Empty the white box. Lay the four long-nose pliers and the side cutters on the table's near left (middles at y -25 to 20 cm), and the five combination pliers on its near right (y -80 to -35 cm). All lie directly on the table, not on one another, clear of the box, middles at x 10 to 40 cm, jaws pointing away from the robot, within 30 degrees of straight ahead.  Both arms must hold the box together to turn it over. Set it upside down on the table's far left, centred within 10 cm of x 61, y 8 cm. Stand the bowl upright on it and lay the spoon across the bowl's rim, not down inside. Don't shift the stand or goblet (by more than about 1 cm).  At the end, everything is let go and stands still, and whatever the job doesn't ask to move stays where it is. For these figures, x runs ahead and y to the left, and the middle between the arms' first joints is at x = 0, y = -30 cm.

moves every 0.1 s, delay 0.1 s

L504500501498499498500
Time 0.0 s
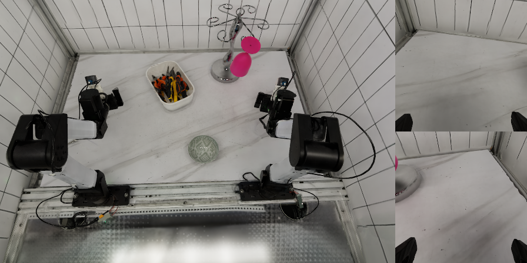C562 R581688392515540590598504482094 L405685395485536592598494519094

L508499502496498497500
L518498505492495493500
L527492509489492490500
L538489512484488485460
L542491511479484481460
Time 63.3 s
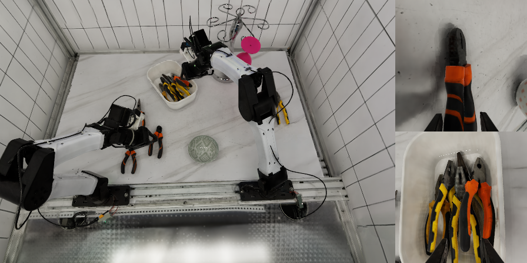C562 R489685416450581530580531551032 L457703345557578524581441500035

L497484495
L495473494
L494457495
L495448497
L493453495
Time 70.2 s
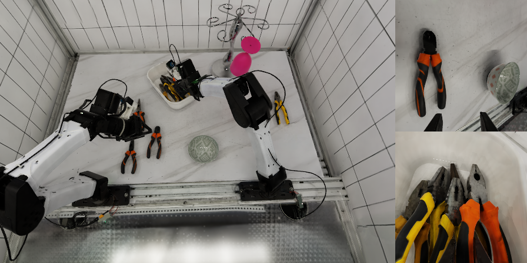C562 R481697419462565565574480564016 L455682344558578523580440500035

R497456512513501506490
R497473508508501504490
R497492503503500502490
R498508499
R499512498497499500490
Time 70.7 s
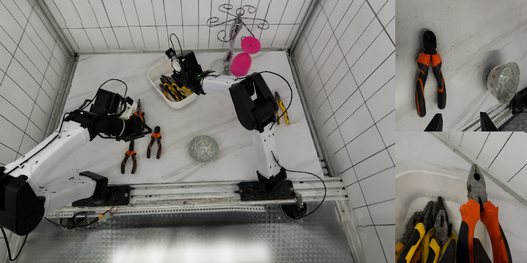C562 R481682423460552575577474559016 L455682344558578523580440500035

R499511498497499500490
R499511498497499500490
R498511497497499500490
R498511497497499499490
R499510498
R500510499
R501509499
R500505499
hold
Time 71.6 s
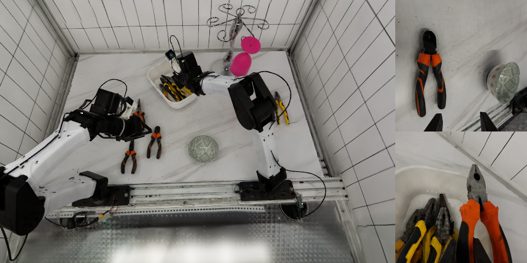C562 R480685423460554574576475560016 L455682344558578523580440500035

hold
hold
R500498501
R500498501
R500497501
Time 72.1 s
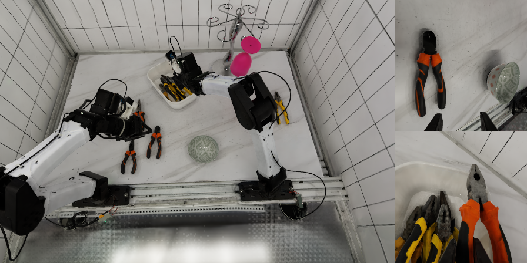C562 R481686422460555573576475560016 L455682344558578523580440500035

R499497501
R500493501
R500488500
R505478494501503500490
R510467488501507500490
R522458474501514500490
R532450462502520499490
R543460448501526498490
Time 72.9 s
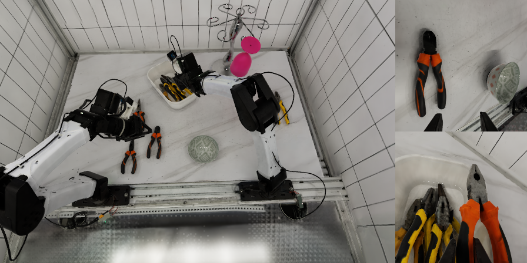C562 R484683418466559574579476556016 L455682344558578523580440500035

R550476443500531497490
R557503442499534495490
R561522443497536494490
R560536447498535493490
R558539450499534493490
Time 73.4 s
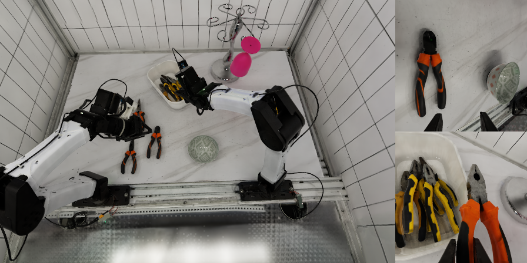C562 R499680396493561579592474529016 L455682344558578523580440500035

R551539458502530494490
R546537465503526495490
R536533477505520496490
R529534485504515495490
R521529492504510495490
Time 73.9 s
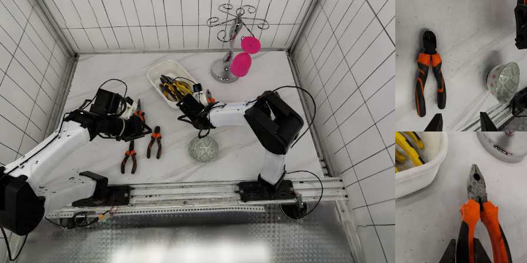C562 R513699381517564575596471503016 L455682344558578523580440500035

R515523495504507495490
R512511497505505495490
R511505498505504494490
R512501497504503493516
R514501496503503492516
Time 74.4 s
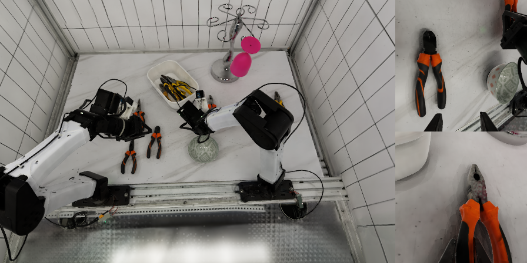C562 R513704381518564575596474499016 L455682344558578523580440500035

R515502495502503492514
R515505492500502492500
R515507491499501492500
R513507491498501492500
R509506493498501494500
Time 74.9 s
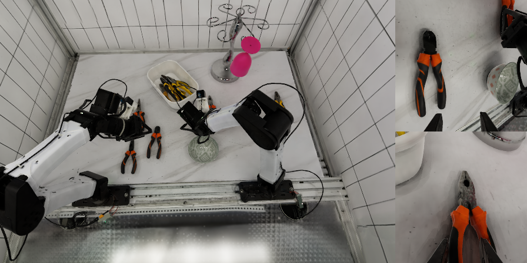C562 R515704382522560577596471495030 L455682344558578523580440500035

R506504495498500496500
R505502494497500497500
R504500494497500497500
R503490492497500498500
R501480491
